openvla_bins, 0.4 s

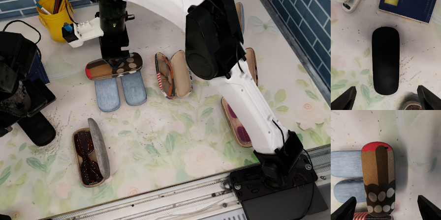R -143 -161 768, -18 44 88, -23 -89 40, 89. L -334 9 691, -22 28 93, 71 -60 35, 89. Camera 694, -1 -51 -86

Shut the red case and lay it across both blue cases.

161 102 133 122 143 164 255 128 128 128 128 128 128 255
